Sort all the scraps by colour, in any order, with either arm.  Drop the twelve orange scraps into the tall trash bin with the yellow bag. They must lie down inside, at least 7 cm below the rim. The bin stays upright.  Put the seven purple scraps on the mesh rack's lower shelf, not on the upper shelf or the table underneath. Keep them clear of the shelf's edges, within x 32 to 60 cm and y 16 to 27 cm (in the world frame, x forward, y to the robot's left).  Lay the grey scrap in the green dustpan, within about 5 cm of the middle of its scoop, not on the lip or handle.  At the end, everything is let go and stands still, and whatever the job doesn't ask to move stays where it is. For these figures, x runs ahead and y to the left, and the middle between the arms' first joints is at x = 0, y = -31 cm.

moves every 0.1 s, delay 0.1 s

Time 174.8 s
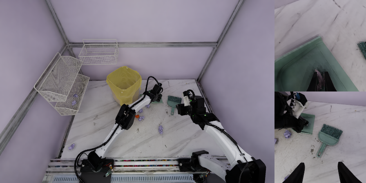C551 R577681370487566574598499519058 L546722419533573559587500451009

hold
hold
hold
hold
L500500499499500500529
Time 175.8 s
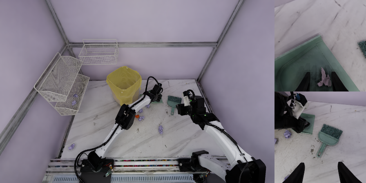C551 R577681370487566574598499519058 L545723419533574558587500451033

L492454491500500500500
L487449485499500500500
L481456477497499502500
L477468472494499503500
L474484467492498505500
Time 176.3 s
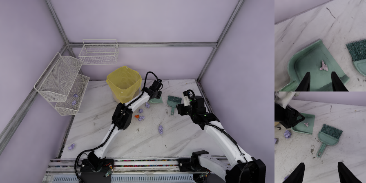C551 R577681370487566574598499519058 L542706415533574559587500451033

L471496465491498506500
L469506462490498507500
L470509463490498506500
L470508464491498506500
L470507464492498505500
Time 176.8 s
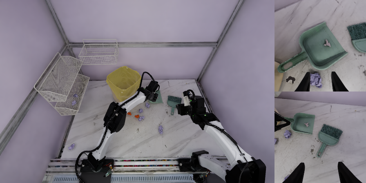C551 R577681370487566574598499519058 L531702401527582551588500453033

L469506464492498505500
L469507464492498504500
L469507465492498504500
L469510467492498504500
L477510476494499503500
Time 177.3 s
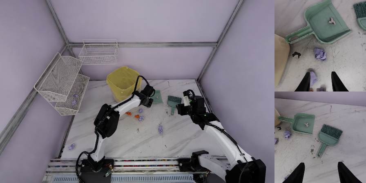C551 R577681370487566574598499519058 L520702387522587544589500454033

L479511480494499503500
L480511482494499503500
L478511483494498503500
L478510486495498503500
L483508490496498503500
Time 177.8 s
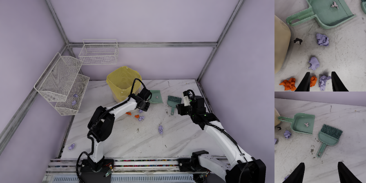C551 R577681370487566574598499519058 L513704379521589540589500454033

L485509491496498503500
L486510491495498503500
L485511490495498503500
L484510491495498503500
L484510491496499503500
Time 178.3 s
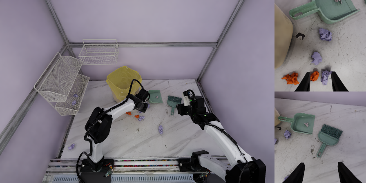C551 R577681370487566574598499519058 L510704377520590539589499455033

L484510490496499503500
L487509491496499503500
L490508494496499502500
L492508496497499502500
L492509496497499503500
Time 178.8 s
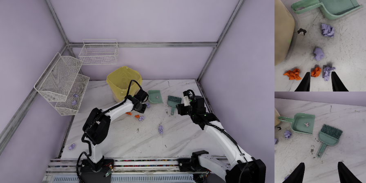C551 R577681370487566574598499519058 L508704375520591538590499456033

L492509496497499503500
L492508496497499503500
L493508496497499503500
L495506497498499502500
L497505498
L498503499
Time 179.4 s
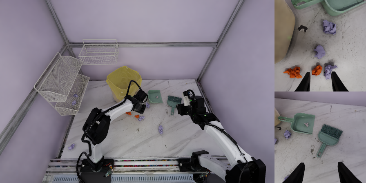C551 R577681370487566574598499519058 L506705374518592536590499456033

L499502500
hold
hold
L503513509500500501531
L505524516500500501531
